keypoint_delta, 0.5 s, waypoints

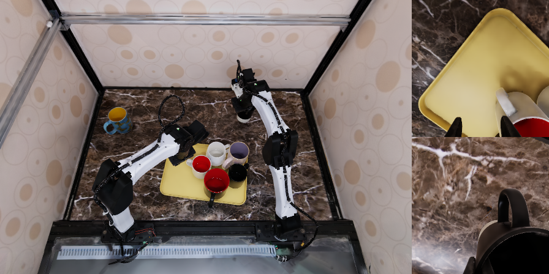R 178 873 650, -11 93 34, 93 -3 37, 7. L -89 866 382, -13 97 18, 83 1 55, 37. Camera 997, 2 87 48, 100 -2 0

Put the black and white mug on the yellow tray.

R444452465507489528494489520 L431489533510497512494497522
